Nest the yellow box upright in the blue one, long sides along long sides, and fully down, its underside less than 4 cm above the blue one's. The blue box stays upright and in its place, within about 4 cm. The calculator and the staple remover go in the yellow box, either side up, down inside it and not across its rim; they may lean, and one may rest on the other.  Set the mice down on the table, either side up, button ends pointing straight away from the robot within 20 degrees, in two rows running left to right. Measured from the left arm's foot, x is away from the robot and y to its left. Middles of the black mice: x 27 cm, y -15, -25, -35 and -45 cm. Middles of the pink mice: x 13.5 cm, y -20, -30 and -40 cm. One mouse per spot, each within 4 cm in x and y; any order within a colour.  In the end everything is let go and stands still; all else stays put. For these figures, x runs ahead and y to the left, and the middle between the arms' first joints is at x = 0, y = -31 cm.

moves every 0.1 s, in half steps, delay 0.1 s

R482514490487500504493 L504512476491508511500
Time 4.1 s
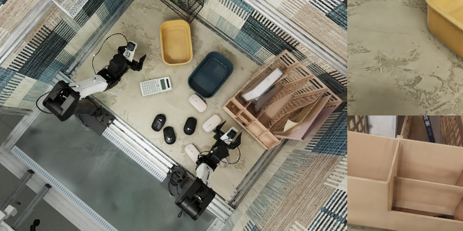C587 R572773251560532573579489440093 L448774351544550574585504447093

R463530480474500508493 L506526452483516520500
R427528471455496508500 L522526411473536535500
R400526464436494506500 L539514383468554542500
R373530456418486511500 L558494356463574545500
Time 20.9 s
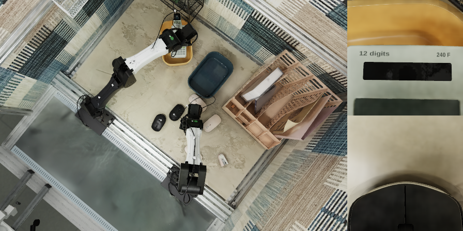C587 R518794253501600500595499470061 L500778370505585552600494500079

R500462483490500501485 L470598518500484517490
R500426486490500501490 L472572517504486513490
R501414501500500500490 L473548518507488510490
R504414516507500499490 L470542518507490510490
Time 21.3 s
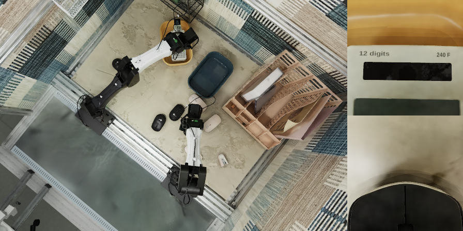C587 R518790251500600496595499470061 L500791370500587549600498504079

R503448506 L466530514504490513514
R500476497 L465520512506490514512
R500492494 L463494511504492516509
R501494499 L460476508503492517500
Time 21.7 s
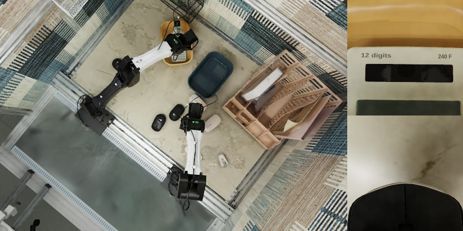C587 R518782252501600500595499470061 L499794370499587549600499505090

R501494501 L460428508504496513500
R501492504 L458396505506498511500
R501494504 L439398495497518523500
R501496504 L428388489491536531500
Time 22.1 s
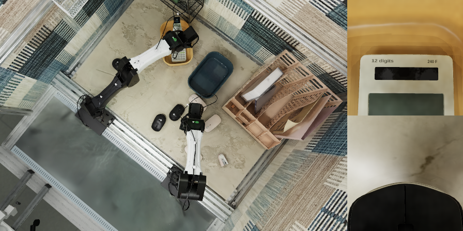C587 R518782252501600499595499470061 L499785370500587550600498505090

L397420475484568544500
L373456462480594551500
L344492441471616559500
L351498445471630553500
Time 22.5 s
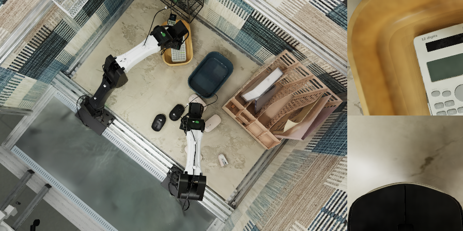C587 R518781252501600499595499470061 L483771364497591541595516471090

L361506444471640548500
L359514436467646546500
L356516431466650542500
L354514428463652536500
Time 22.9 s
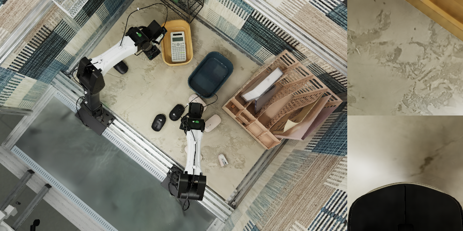C587 R518781252501600499595499470061 L459770354498597526553523419090

L351512422464654529500
L351512417462656524500
L359516417464652518500
L368520420466648514500
